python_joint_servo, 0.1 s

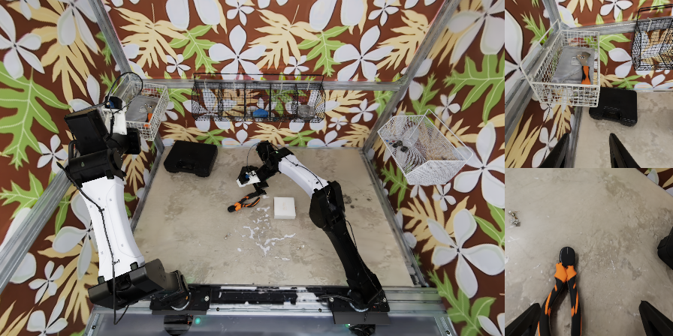R joints 32 147 138 -64 -42 -87, 403 93 104, -17 70 -70, 84 48 27, 95. L joints 24 80 105 -49 14 15, 369 428 449, 90 15 -41, 9 -98 -16, 40. Camera -116 60 885, 63 0 -78, 1 -100 0
right.servo_j([0.565, 2.566, 2.410, -1.111, -0.734, -1.527])
right.gripper.move(0.095)
left.servo_j([0.414, 1.391, 1.828, -0.848, 0.237, 0.256])
left.gripper.move(0.040)

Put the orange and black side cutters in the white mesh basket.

right.servo_j([0.571, 2.592, 2.431, -1.183, -0.774, -1.542])
